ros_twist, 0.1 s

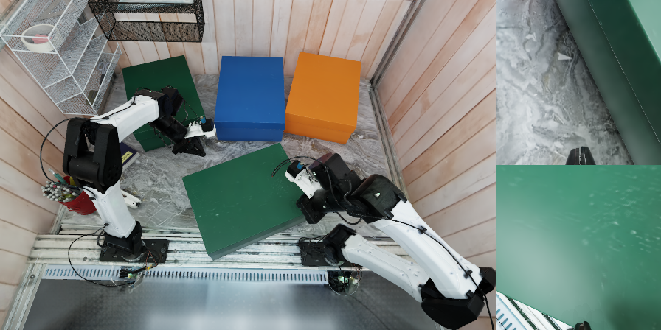R 97 -181 166, 23 43 -87, 69 -70 -16, 0. L 296 115 101, -19 -62 -76, -97 2 23, 0. Camera -174 -43 860, 49 1 -87, 2 -100 0

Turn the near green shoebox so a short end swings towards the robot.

right_twist: {linear: {x: -0.088, y: -0.045, z: -0.045}, angular: {x: 0.12, y: -0.08, z: 0.34}}
right_gripper: {position: 0.000}
left_twist: {linear: {x: -0.094, y: 0.007, z: -0.085}, angular: {x: 0.02, y: 0.28, z: -0.38}}
left_gripper: {position: 0.000}
